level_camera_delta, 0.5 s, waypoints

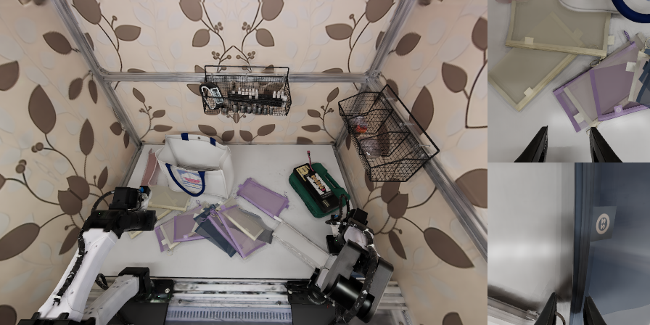R 363 882 265, 11 99 6, 99 -11 -4, 24. L -357 745 334, 0 91 41, 100 1 -3, 40. Camera 896, -1 78 63, 100 1 0

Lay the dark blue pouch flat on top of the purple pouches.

R504502508504500499479 L500500500500500500499
